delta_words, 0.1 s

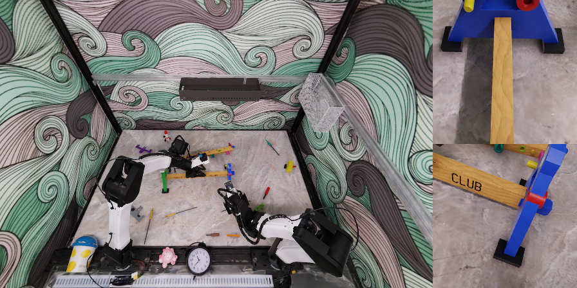R 77 816 398, -19 48 86, 91 -23 34, 38. L -59 828 520, 77 64 4, 7 -1 -100, 36. Camera 896, 1 76 65, 100 -1 0

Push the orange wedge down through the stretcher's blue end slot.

R right 10 down 23 near 35 tipnear 9 ccw 10 tipright 12 close 3 L up 2 near 1 tipaway 0 open 1
